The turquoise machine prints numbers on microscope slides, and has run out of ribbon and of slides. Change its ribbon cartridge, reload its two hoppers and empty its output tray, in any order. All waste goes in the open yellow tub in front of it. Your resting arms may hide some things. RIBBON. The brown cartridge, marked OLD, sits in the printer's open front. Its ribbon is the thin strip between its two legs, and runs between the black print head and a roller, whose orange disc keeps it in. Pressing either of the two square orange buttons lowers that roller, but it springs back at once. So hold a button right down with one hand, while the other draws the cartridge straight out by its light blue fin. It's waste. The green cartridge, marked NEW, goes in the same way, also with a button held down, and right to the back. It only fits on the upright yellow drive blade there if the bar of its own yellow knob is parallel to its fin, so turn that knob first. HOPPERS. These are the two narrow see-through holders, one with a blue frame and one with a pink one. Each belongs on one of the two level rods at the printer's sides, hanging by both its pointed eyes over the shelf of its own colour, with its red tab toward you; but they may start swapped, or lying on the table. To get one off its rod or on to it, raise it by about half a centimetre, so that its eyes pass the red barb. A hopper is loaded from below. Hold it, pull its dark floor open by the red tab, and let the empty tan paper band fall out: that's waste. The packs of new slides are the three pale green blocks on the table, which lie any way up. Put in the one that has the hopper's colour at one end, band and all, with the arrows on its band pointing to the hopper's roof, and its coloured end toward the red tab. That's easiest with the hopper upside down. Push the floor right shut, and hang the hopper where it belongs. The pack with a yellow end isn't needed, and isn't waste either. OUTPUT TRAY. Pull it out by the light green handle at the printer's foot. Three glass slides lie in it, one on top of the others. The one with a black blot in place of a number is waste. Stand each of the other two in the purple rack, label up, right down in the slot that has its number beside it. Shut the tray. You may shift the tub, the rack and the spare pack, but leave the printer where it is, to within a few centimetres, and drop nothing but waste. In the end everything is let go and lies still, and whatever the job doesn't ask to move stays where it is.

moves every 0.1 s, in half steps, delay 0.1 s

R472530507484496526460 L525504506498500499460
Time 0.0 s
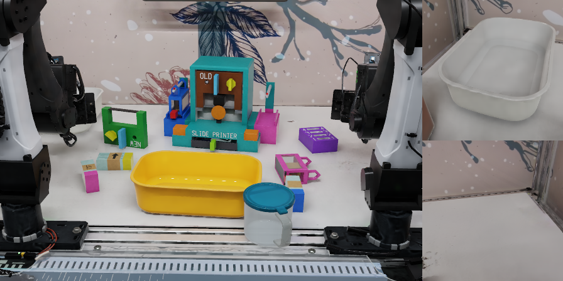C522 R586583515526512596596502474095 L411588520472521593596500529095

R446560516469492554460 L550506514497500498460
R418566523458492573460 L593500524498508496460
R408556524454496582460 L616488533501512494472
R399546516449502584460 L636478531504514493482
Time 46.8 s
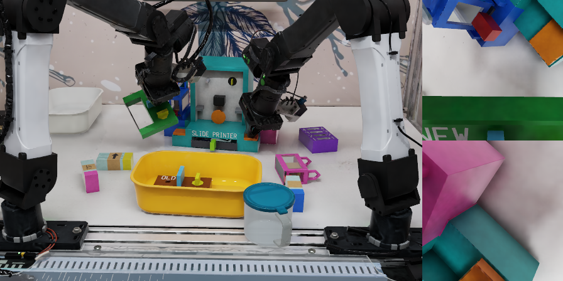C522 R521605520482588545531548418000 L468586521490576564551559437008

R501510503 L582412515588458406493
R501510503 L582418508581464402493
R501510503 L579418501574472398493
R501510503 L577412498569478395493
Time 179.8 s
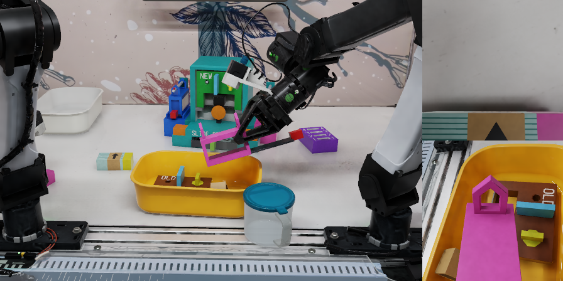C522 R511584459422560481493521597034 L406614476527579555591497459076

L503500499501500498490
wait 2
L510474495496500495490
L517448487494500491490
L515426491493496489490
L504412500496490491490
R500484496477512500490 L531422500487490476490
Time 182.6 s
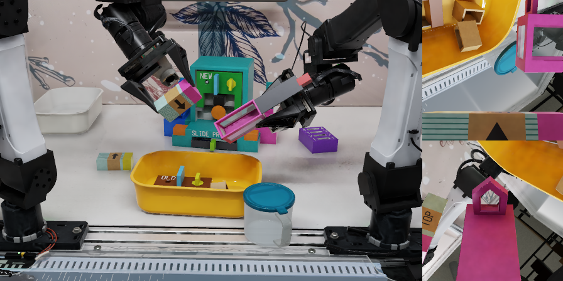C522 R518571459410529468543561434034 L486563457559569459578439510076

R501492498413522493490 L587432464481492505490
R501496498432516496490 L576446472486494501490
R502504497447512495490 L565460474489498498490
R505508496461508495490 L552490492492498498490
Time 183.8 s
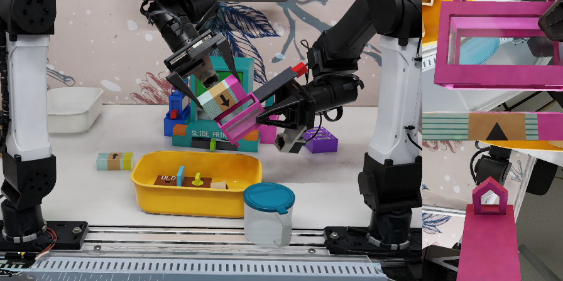C522 R518571460407518468535522409034 L504561452556568452582446518076

L509484496499502494490
L509484496499502494490
L509484496
L507486497
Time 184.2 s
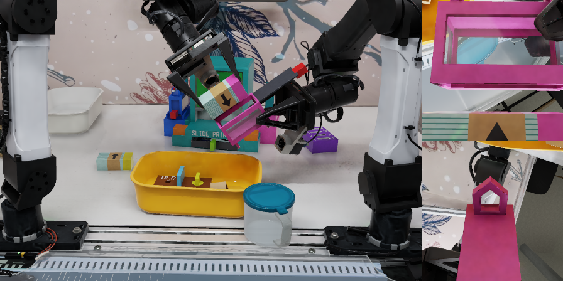C522 R518571460407518468535521409034 L504560452556567452582445518076

L503490499
hold
hold
hold
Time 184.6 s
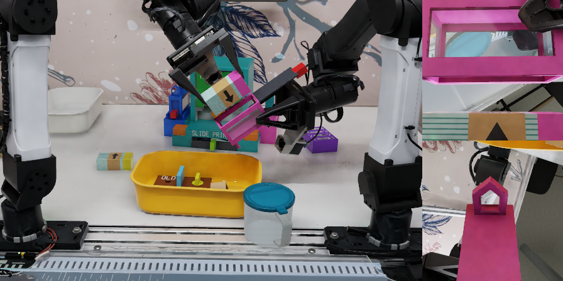C522 R518571460407518468535521409034 L505558452557566452581443517076

hold
hold
L505512496
L511520493494500501490
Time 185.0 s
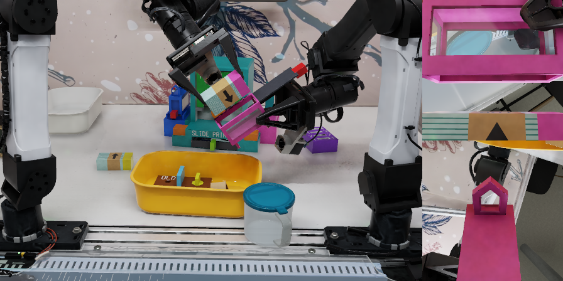C522 R518571460407518468535521409034 L505558452557566451581444518076

L510520495
L508520495
L504518498
L501516498
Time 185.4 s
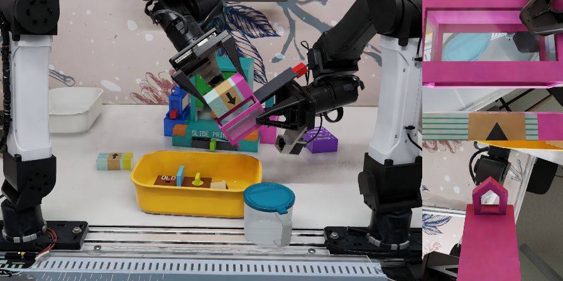C522 R518571460407518468535521409034 L506559451557566450581444518076

L501516498
L501516498
L501512498
L503510499
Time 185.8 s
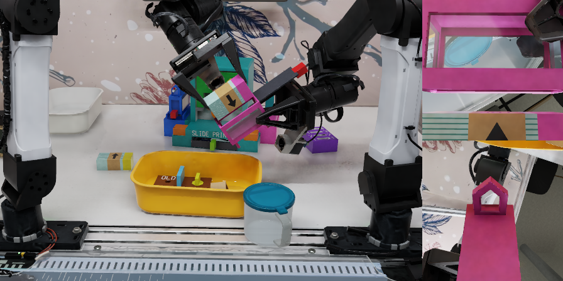C522 R518571460407518468535521409034 L506560451557566450581444519076

L503510499
L503510499
L503510499
L502508501
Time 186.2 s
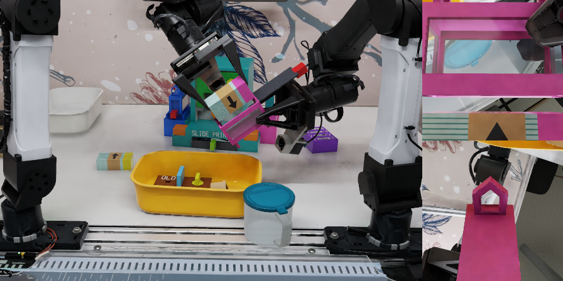C522 R518571460407518468535521409034 L507561452557566450581444519076

L500506500
L500504500
hold
hold
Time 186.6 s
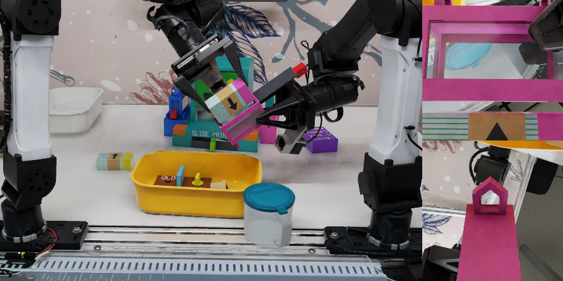C522 R518571460407518468535522409034 L507562452556566450581445519076

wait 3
L501502498502500501490
L502502501
L502502501
L501504503
L501504503
L501504503
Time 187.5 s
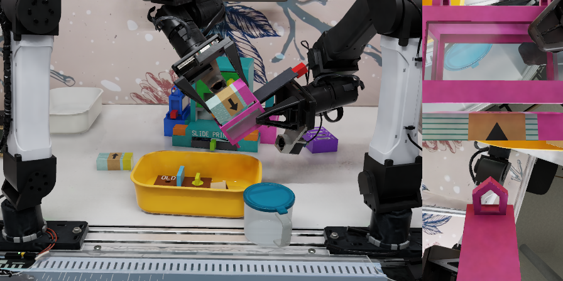C522 R518571460407518468535522409034 L507562451556566450581444519076

L501504503
L501506503
L501506503
L501506503
L501504503
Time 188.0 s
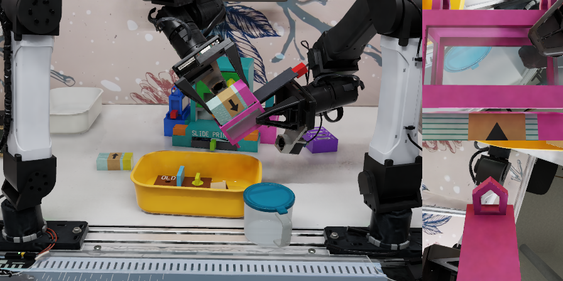C522 R518571460407518468535522409034 L507563452556566450581444519076

L501504503
L501504503
L501504503
L501504503
L501504503
L501504503
L502504501
L502504501
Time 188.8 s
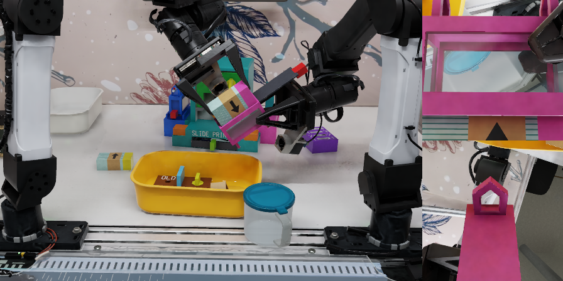C522 R518571460407518468535522409034 L508563452556566450581445519076

L502504501
L501504503
L502504501
L502504501
L504508505
L506510506
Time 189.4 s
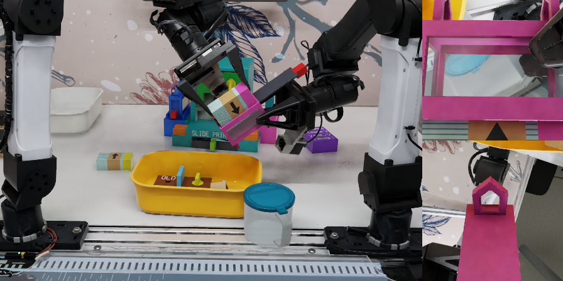C522 R518571460407519468536522409034 L508564452556566450581445518076

L507514507
L507514507
L507512507
L507512507
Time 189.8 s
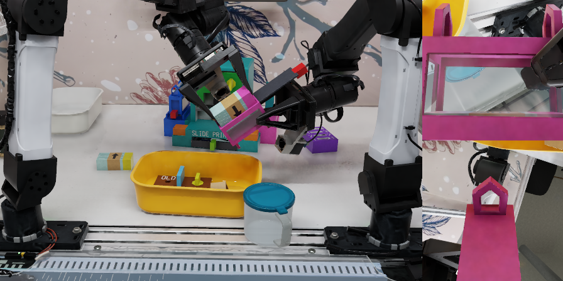C522 R518571460407519468536522409034 L509566453556566450581445519076

L506508506
L503504502
hold
hold
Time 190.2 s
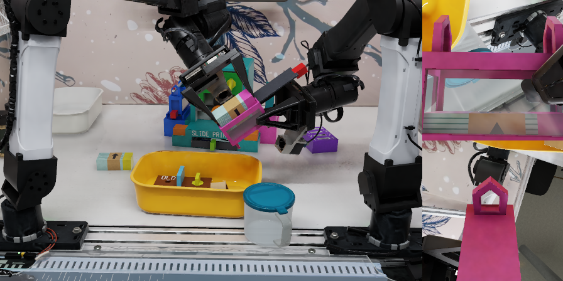C522 R518571460407519468536522409034 L510568454556566450581445519076

hold
L500498500501500498516
L500498500501500498516
L500498500500500500512
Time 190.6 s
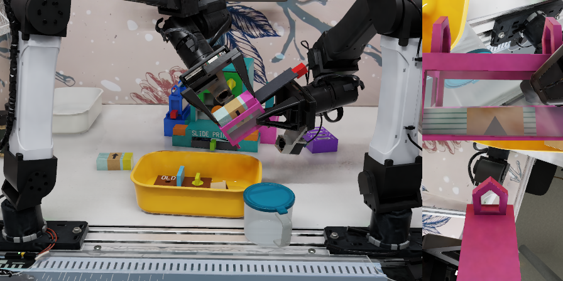C522 R518571460407519468536522409034 L510568454556566450581445518084

R499494502
R499494502 L497498498
R499494502 L497498498
R499494502 L475480506501502503500
R499494502 L453462511502504504500
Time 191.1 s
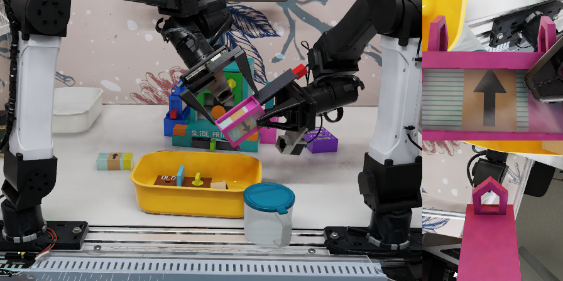C522 R518572460407520468536522409034 L510568454556566451581444518090

R499494502 L460450532513506498500
R499494502 L472450549523504493500
R505472508504506505490 L478456543540510489500
R508450514510510506490 L476466535552514492500
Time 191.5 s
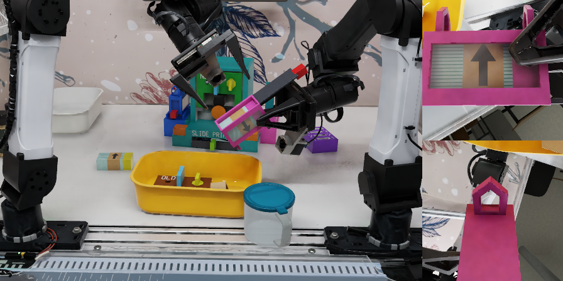C522 R518571459407520468536521409034 L507560458557567453580442515090

R512446512515510507490 L478464529567520490500
R510450511517510506490 L483452527582524485500
R505470508510506504490 L502448527593530482500
R500484507 L519454526599536481500
